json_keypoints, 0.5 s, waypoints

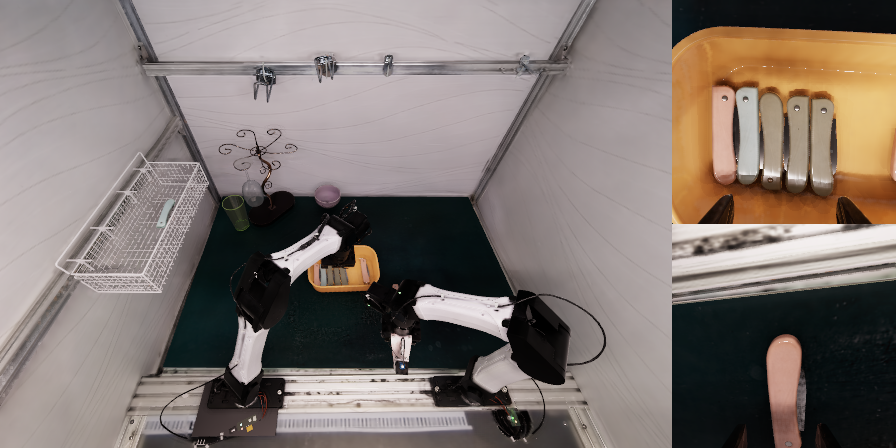R 127 -119 53, -7 -8 -99, 15 99 -9, 37. L 353 62 108, 26 9 -96, 9 -99 -7, 57. Camera -124 68 879, 64 -1 -77, -1 -100 0
{"right": {"points": [134.5, -109.8, 172.7, 122.4, -147.5, 55.9, 130.7, -91.0, 50.8]}, "left": {"points": [322.3, 52.0, 223.4, 356.9, 24.4, 105.5, 349.9, 100.6, 110.5]}}

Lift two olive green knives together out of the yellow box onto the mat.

{"right": {"points": [134.3, -109.8, 172.7, 122.1, -147.6, 55.8, 130.5, -90.7, 50.8]}, "left": {"points": [327.9, 37.8, 207.1, 360.4, 11.1, 88.3, 351.1, 86.9, 93.5]}}
